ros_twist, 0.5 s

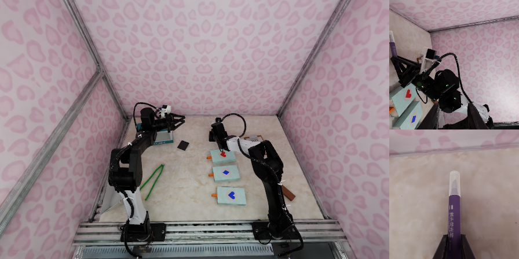R 547 -68 49, 77 10 -63, 3 -99 -11, 14. L 478 126 260, 31 -95 -5, -12 -9 99, 33. Camera -112 66 893, 64 0 -77, -1 -100 0

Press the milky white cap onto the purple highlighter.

right_twist: {linear: {x: 0.011, y: -0.012, z: -0.037}, angular: {x: -0.11, y: 0.02, z: 0.00}}
right_gripper: {position: 0.000}
left_twist: {linear: {x: 0.000, y: 0.000, z: 0.000}, angular: {x: 0.00, y: 0.00, z: 0.00}}
left_gripper: {position: 0.034}
